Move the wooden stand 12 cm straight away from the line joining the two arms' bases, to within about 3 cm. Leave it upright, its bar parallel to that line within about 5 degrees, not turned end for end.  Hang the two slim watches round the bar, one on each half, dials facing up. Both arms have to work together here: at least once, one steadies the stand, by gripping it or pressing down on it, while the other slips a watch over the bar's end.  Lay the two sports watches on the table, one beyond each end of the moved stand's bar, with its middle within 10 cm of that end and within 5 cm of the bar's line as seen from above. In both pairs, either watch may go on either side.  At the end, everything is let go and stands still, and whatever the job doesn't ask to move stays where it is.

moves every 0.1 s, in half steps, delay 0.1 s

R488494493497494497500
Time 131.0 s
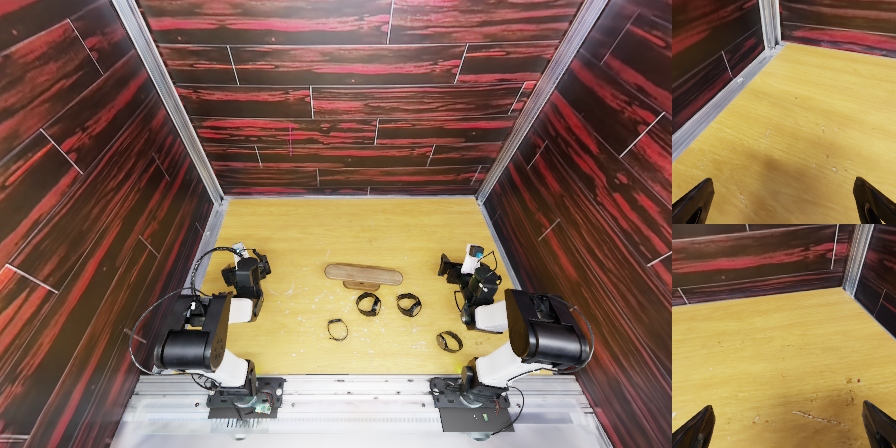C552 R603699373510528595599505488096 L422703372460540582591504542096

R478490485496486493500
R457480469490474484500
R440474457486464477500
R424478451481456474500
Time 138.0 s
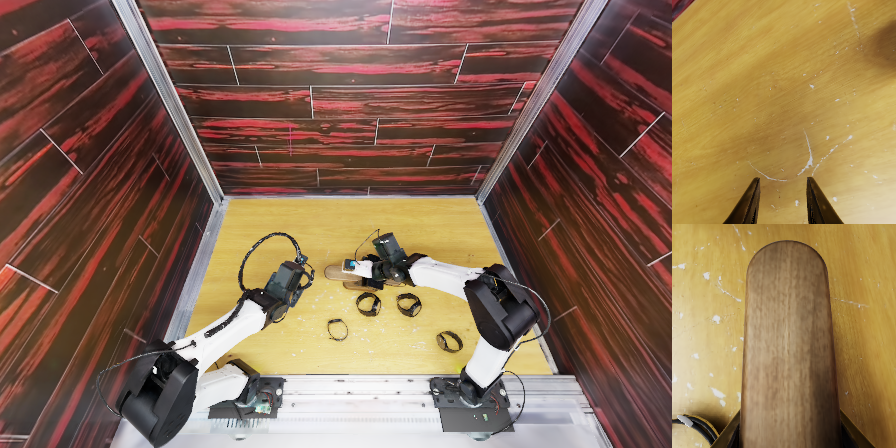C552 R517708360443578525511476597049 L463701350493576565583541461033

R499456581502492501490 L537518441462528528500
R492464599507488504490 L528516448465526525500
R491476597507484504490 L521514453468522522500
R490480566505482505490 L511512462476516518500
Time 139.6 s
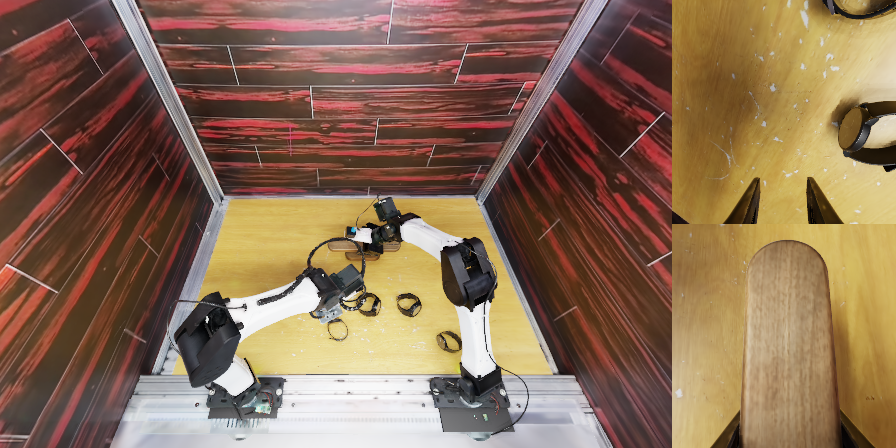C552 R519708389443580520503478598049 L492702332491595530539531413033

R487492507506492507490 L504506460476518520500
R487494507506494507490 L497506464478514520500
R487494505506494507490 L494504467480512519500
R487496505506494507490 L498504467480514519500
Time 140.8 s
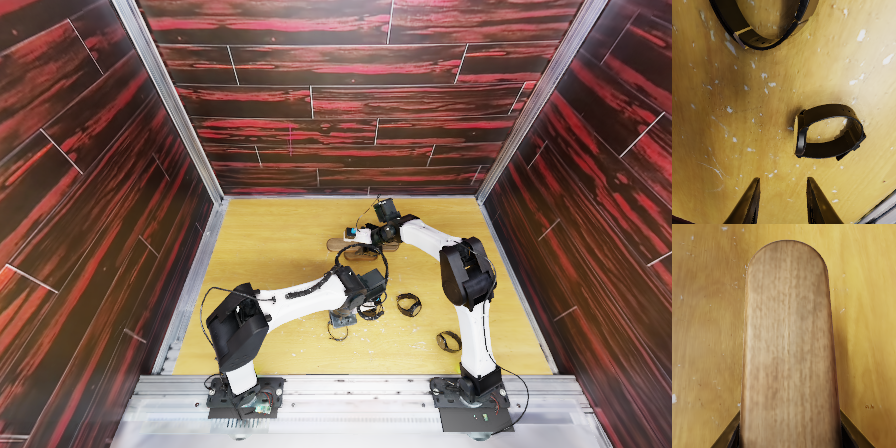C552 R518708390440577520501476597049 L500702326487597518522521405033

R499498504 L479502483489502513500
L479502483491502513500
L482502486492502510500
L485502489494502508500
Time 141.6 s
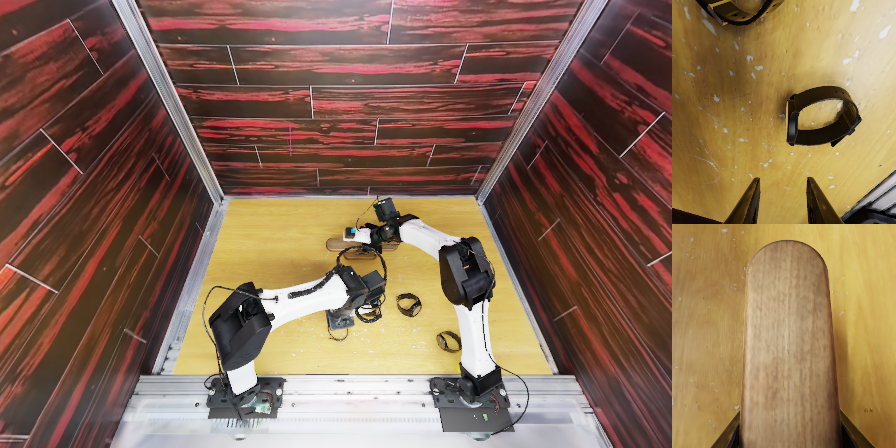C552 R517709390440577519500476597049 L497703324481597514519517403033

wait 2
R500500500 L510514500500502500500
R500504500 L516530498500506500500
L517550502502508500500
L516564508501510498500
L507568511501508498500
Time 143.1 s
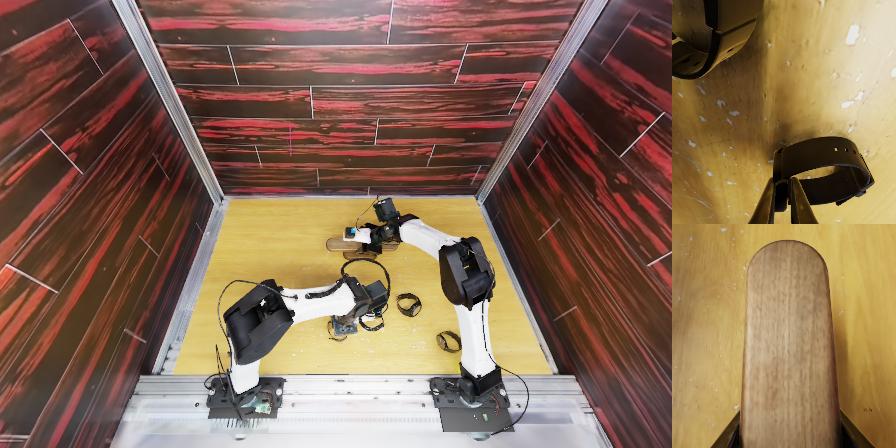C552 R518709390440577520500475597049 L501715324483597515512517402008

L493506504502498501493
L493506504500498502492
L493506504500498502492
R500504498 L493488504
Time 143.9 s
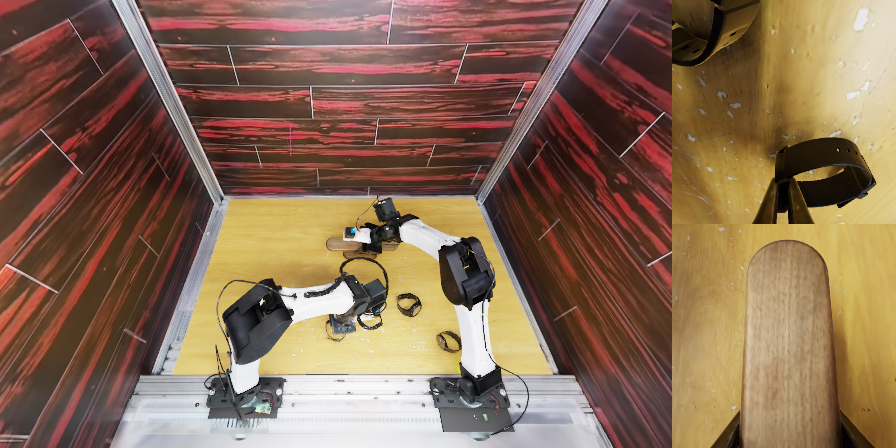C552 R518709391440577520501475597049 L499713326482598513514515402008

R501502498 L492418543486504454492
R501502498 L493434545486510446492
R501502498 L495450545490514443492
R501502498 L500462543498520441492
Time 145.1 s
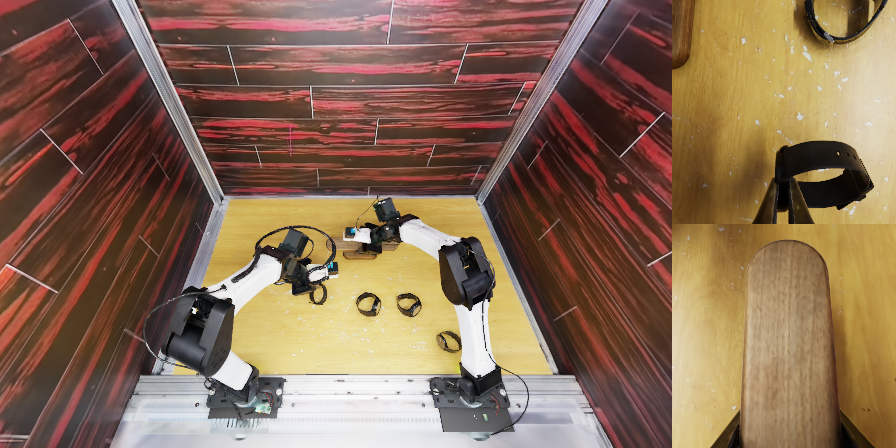C552 R518709391440577520501475597049 L484703351547587516509513401009

L516442564556534453492
L514442565559536456492
L514442563562536460492
L513446561563536464492
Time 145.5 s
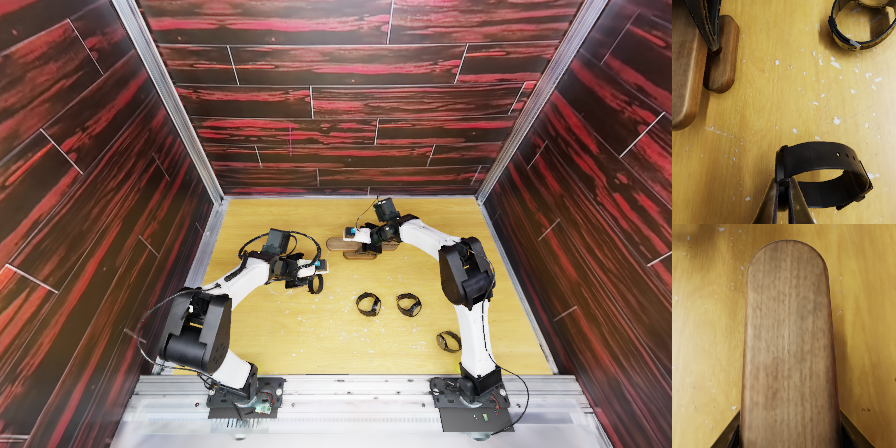C552 R518709391440577520501475597049 L482700360563573528502534406009

L512456557562536466492
L509458553561536470492
L507458554563536472492
L507454552566536475492
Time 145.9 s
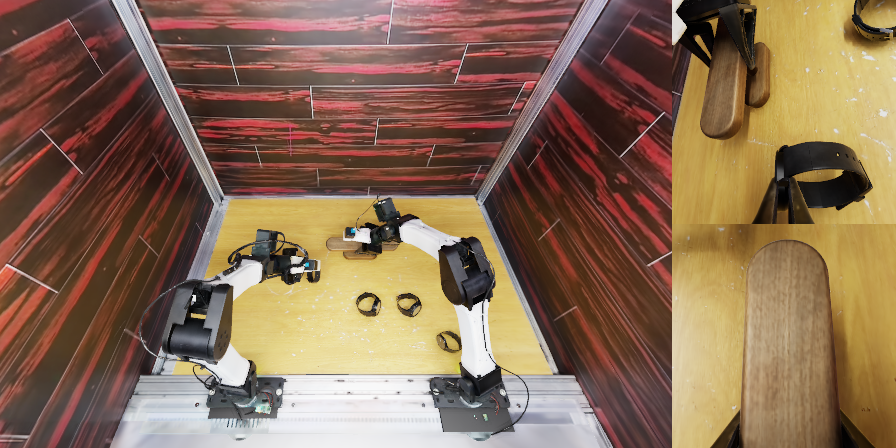C552 R518709391440577520501475597049 L480700368574558535496555417009

L506456548566536477492
L505456544567536479492
L503458545567536481492
L500460543568536483492
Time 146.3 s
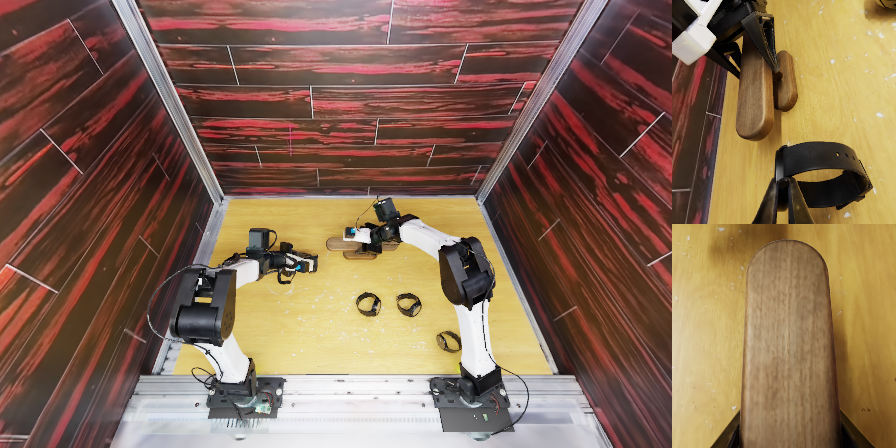C552 R518709391440577520501475597049 L478700375582543538492574434009

L499458546568536485492
L499452548571534486492
L498450548573534486492
L503452530555528490492
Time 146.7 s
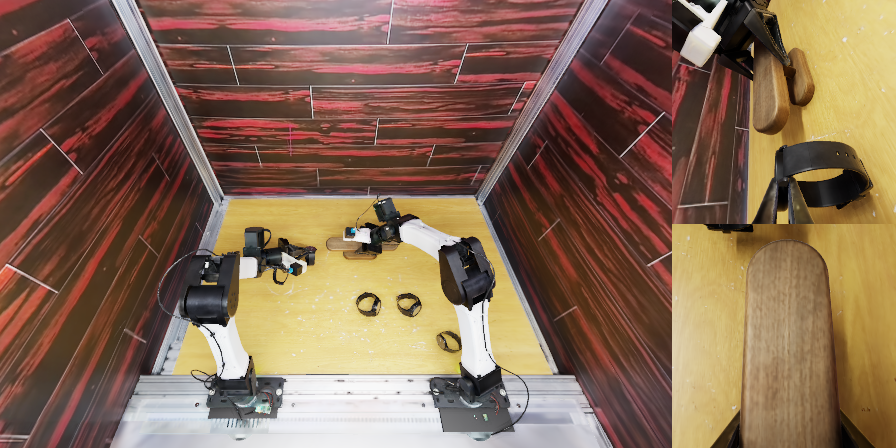C552 R518709391440577520501475597049 L476701382588530538489589456008

L502456526551528491492
L503458522549528492492
L500466525548526492492
L501472514535520493492
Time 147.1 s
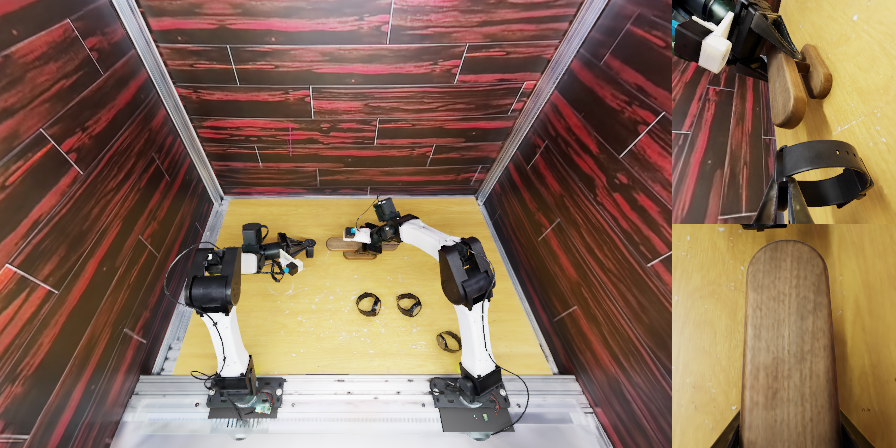C552 R518709391440577520501475597049 L475699387591521535488596475008

L507472511530518495492
L513470511530520495492
L516476515530520495492
L518480514528520495492
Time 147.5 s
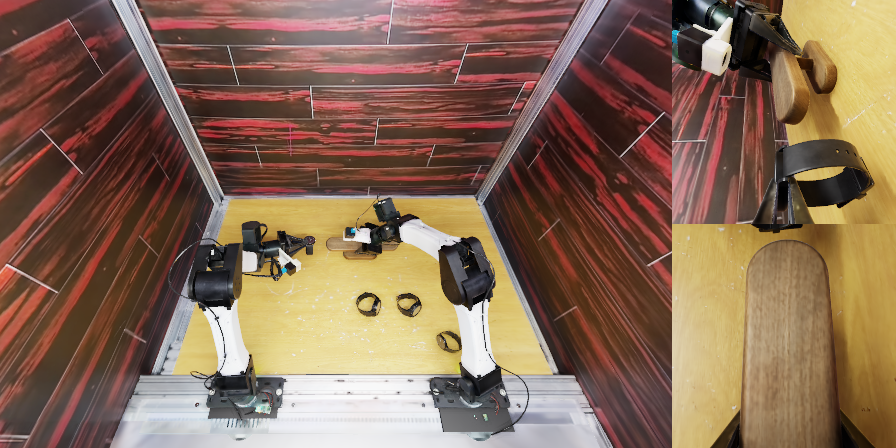C552 R518709391440577520501475597049 L475699389593517532487598486008

L519482510525520494492
L516478506521516495492
L513476501517514496492
L512476499514512497492
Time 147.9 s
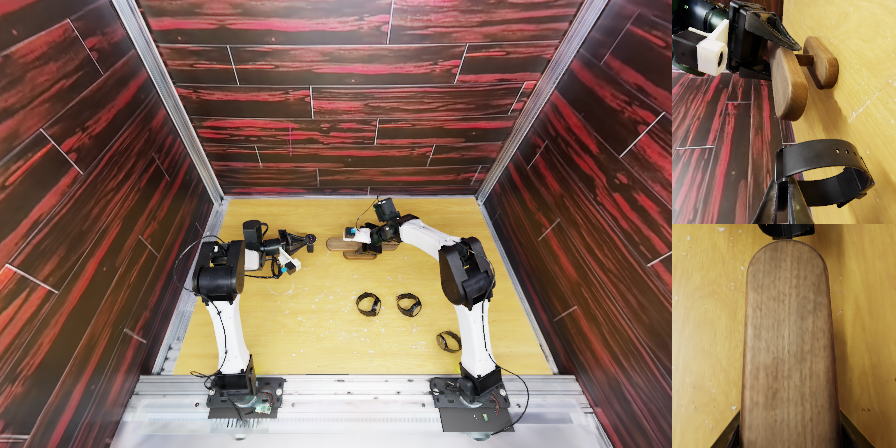C552 R518709391440577520501475597049 L475700390594514530488599493008

L512476499511512495492
L512476499509510496492
L510478500507510496492
L510484498505508497492
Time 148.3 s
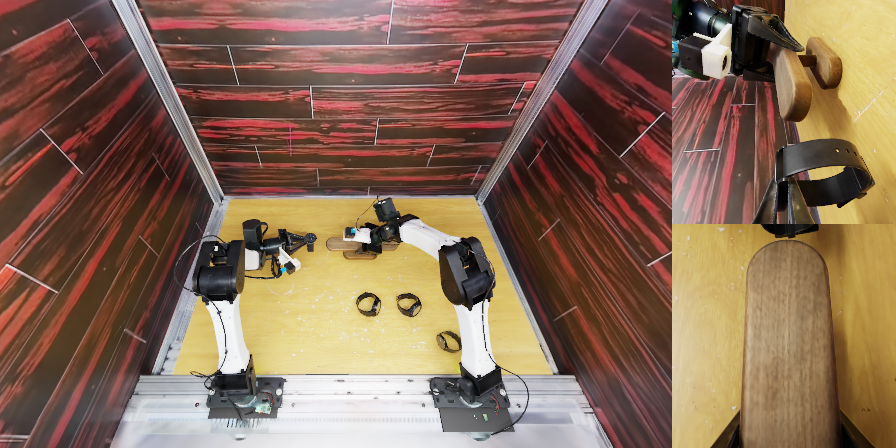C552 R518709391440577520501475597049 L476698390595512529488599497008

L510490498501506498492
L507496496
hold
hold
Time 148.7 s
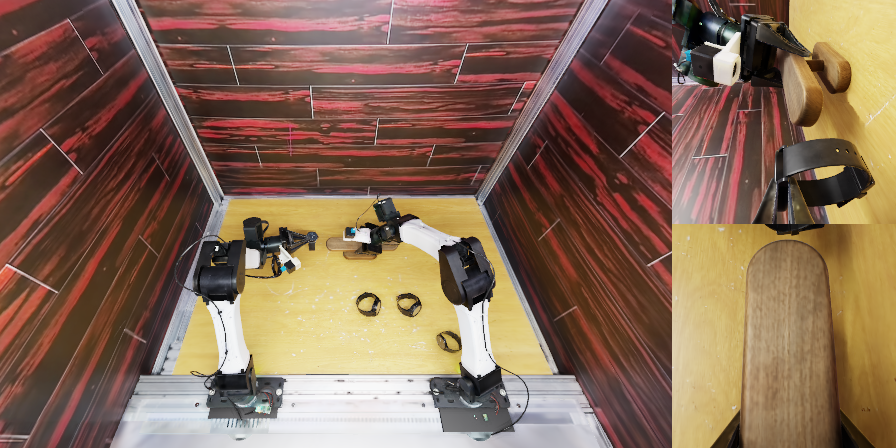C552 R518709391440577520501475597049 L477696390596511526489599499008

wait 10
L501504498
L506508492
L523506492
L539506492
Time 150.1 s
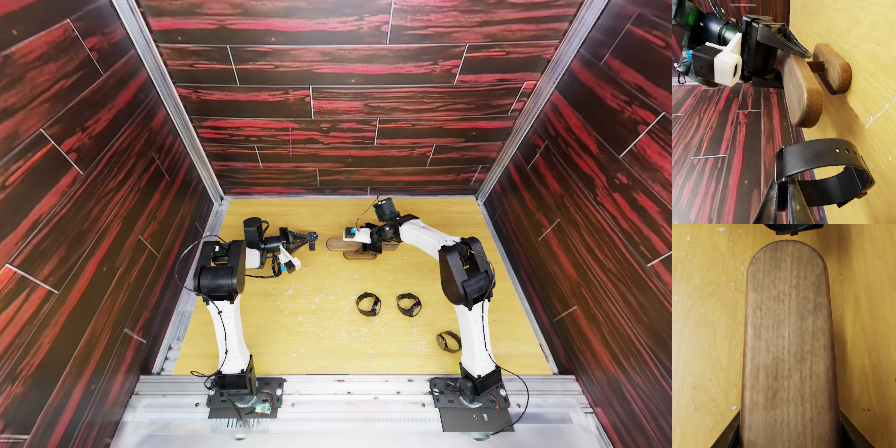C552 R518709391440577520501475597049 L478696390596510526490599498008

L552506493
L555506497
L558510500
L558512502
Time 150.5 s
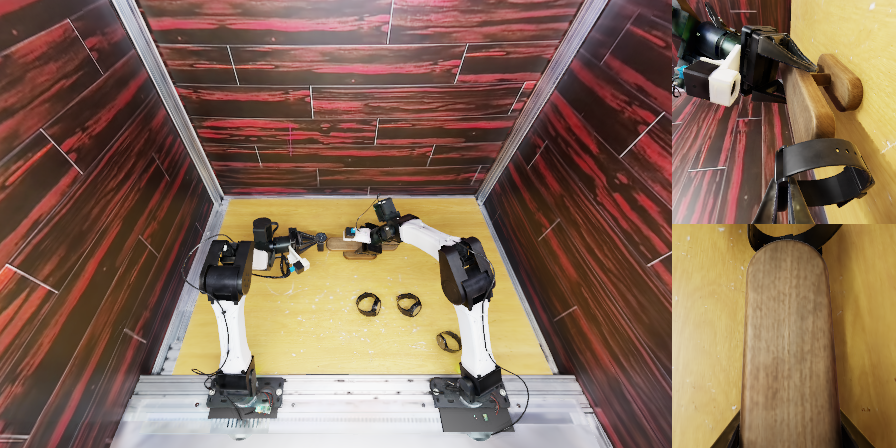C552 R518709391440577520501475597049 L487696389597511524489599499008

L542510502
L536506503500494500492
L532502504502494500492
L532504504502494500492
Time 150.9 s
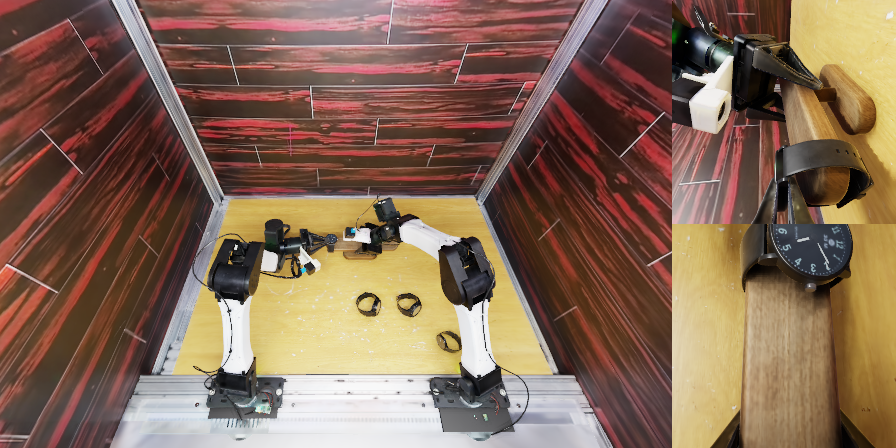C552 R518709391440577520501475597049 L494698389596511524489599497008

L524502504
L522498505
L516496506504494501492
L518496508504496501492
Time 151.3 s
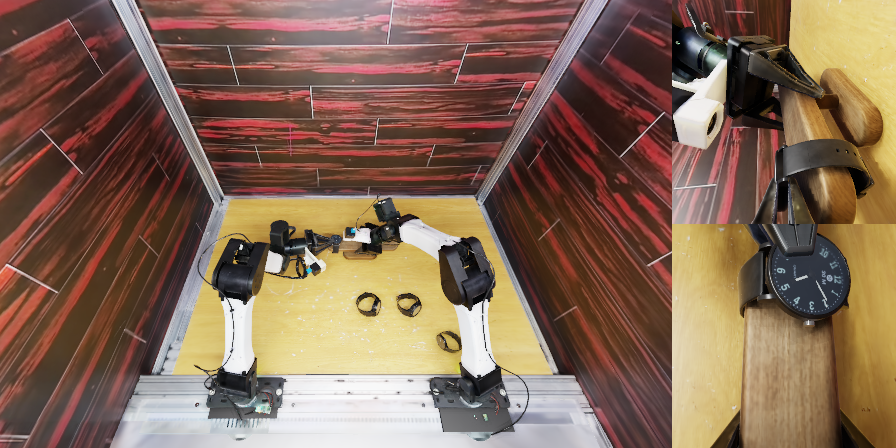C552 R518709391440577520501475597049 L498698388596511524489599496008

L520496505
L518496508
L518498506
L516498506
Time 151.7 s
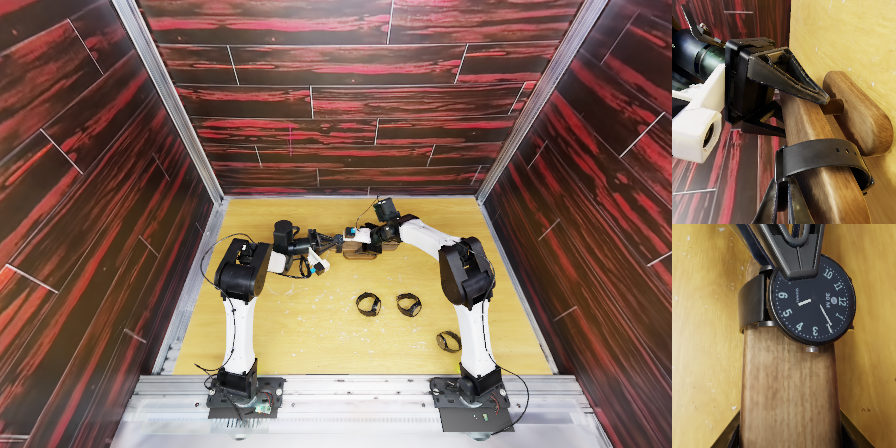C552 R518709391440577520500475597049 L502698388596512524489599497008

L510498506
L505498505
L501498506
L501498506
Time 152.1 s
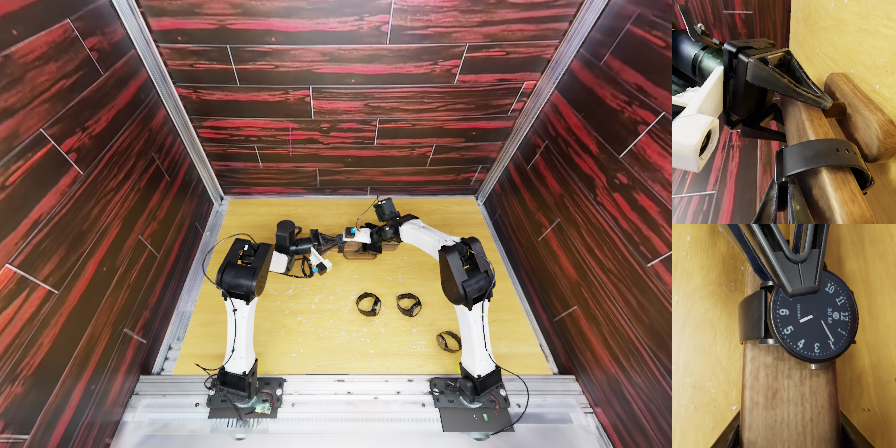C552 R518709391440577520501475597049 L503698389596512524489599497008

L501498506
L501498504
hold
hold
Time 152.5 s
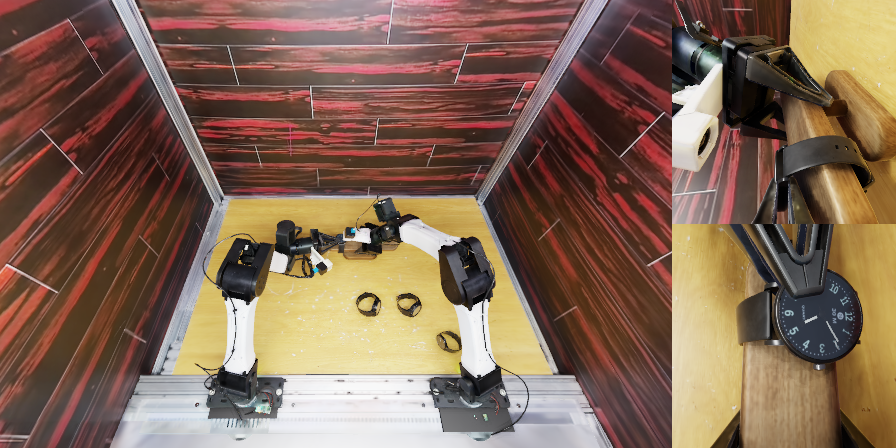C552 R518709391440577520501475597049 L503698389596512526489599498008

hold
hold
hold
hold
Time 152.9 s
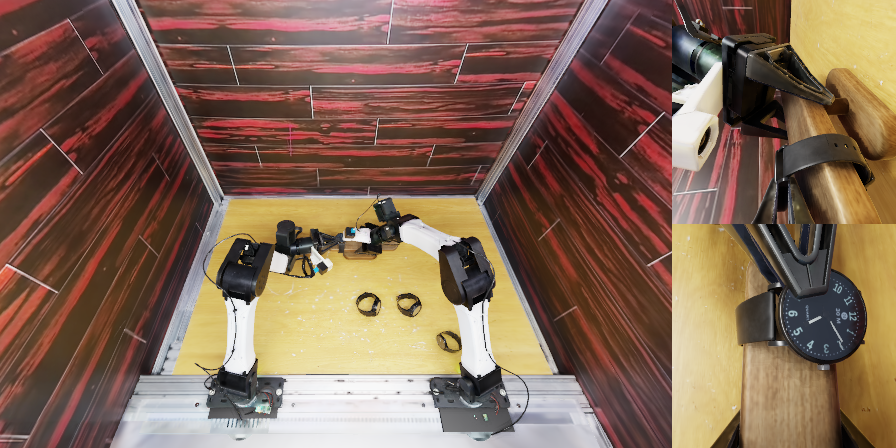C552 R518709391440577520501475597049 L503698389596511526489599498008

hold
L500500500500500500514
R500498500 L500500500500500500509
L494500493500500500506
L490508484
L481506472494500501500
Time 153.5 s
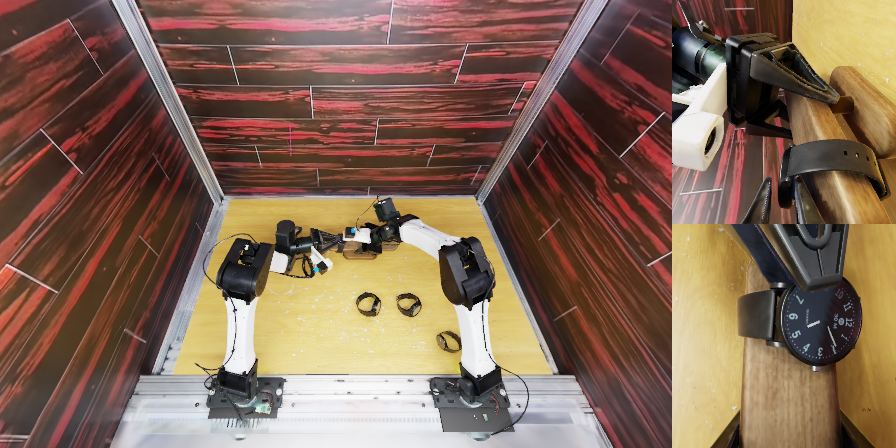C552 R518709391440577520501475597049 L503697389596510526489599501017

L471504460492498502500
L464490455479494505500
L459476459467488508500
L457454467459482510500
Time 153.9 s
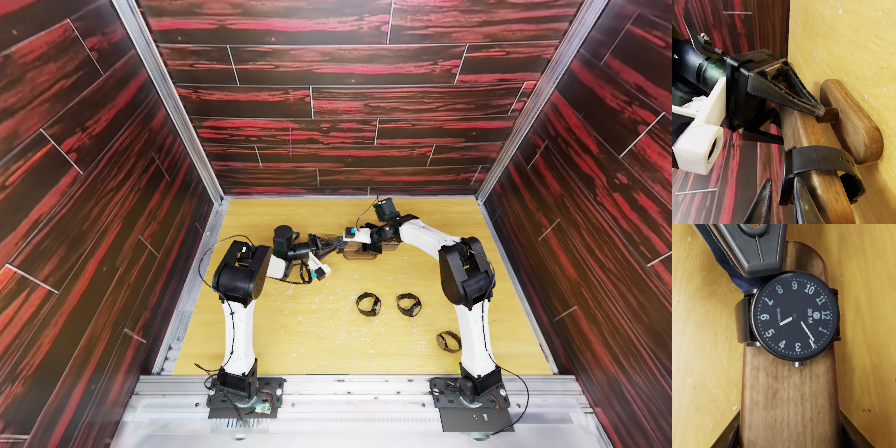C552 R517709391439577520501475597049 L500698383595514527487599492017

L461442475458476513500
R500498502500500500540 L469464483465482509500
R500498502500500500540 L476494487473488507500
R501496504502500500526 L482520492479492505500
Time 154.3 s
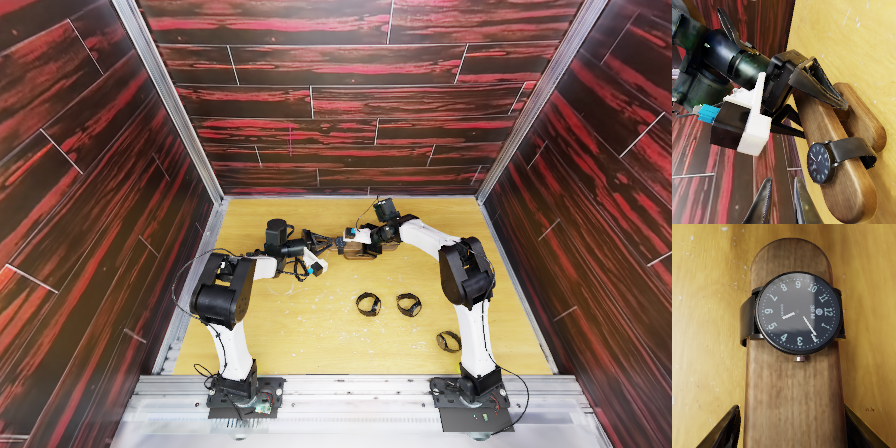C552 R518709389440578518500477597087 L497688380593521532485597480017

R498492507 L484518494484494504500
R498492509 L486508495490496502500
R498492509 L486504495494496501500
R505476503 L489500497
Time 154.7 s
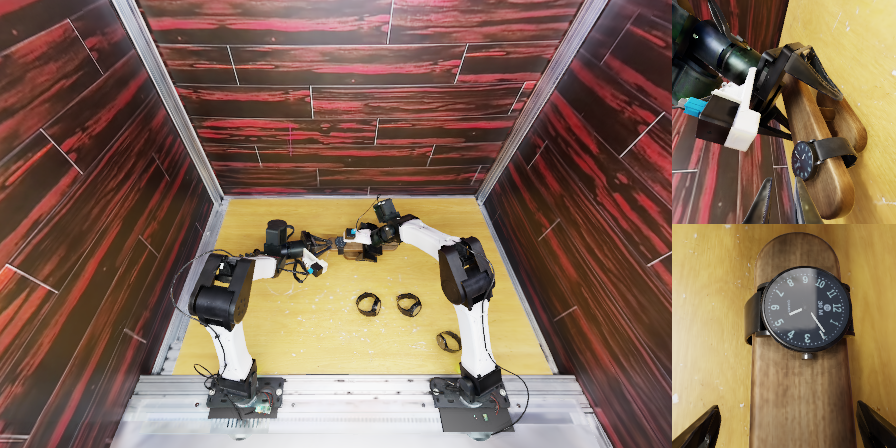C552 R518709389440578518500478597088 L495691380591525532484595473017

R510460498 L493494498
R520434489502506501500 L498488499
R526408481500510500500 L500486500
R529396483500512500500 L500490500
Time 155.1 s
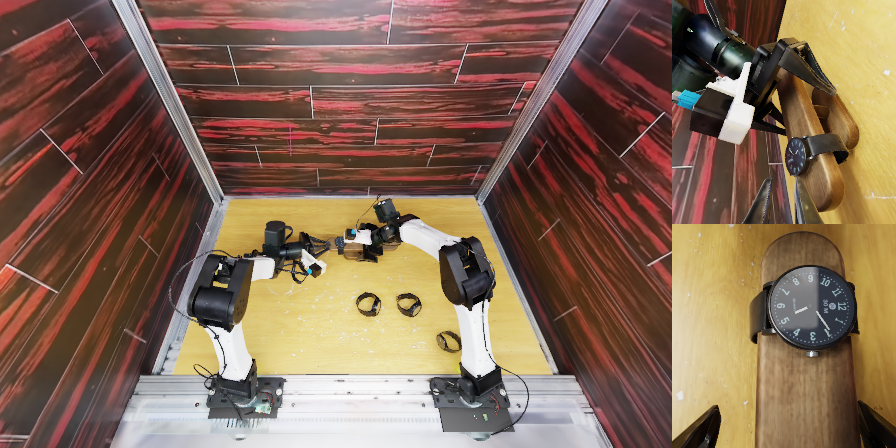C552 R519707388441579517500479598088 L495691379591525533484595472017

R540396471496524499500
R550406463489534497500
R550430461486534495500
R557462447482536492500 L508496492490496502500
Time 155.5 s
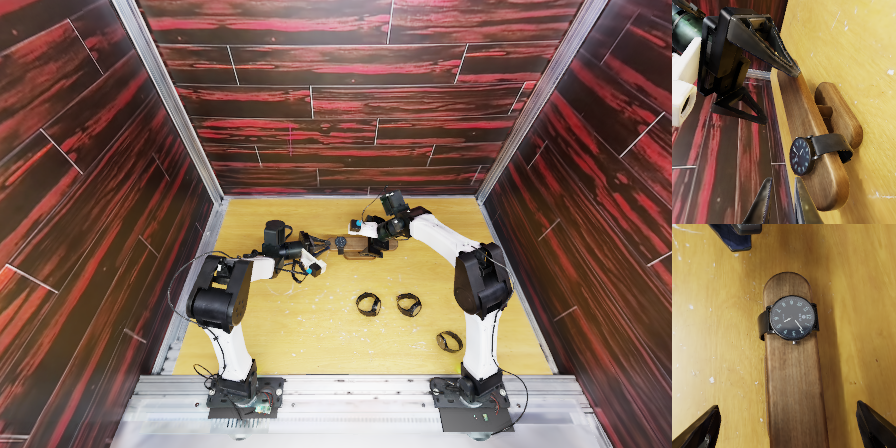C552 R523692384442578522510480597088 L495690379591525533484595473017

R564494435479538491500 L516490482479490505500
R565510428479538491500 L521486476473488507500
R567506430482540492500 L533494475469486508540
R564498435486540493500 L540512478463484509540
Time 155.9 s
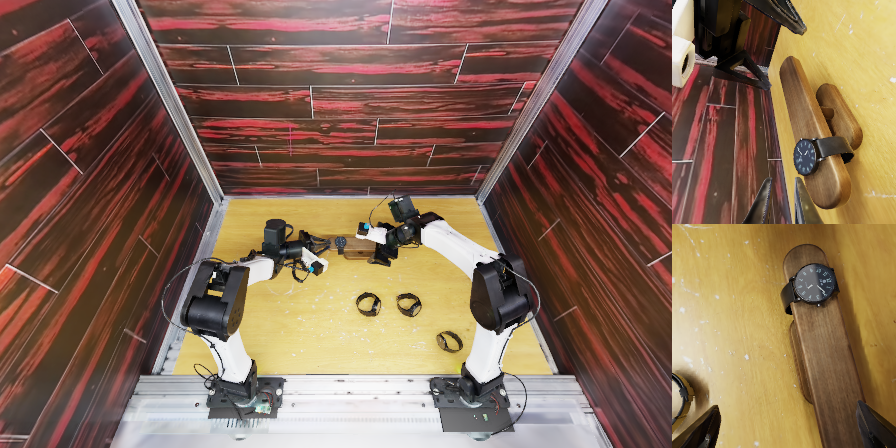C552 R531693373448583521523490597088 L496686377589529536484592465035

R562494441488538495500 L539524482461484510540
R562496441490540494460 L540522488462482512530
R563502439488542493460 L543512498464480511520
R560504442488540493463 L542502504467482510506
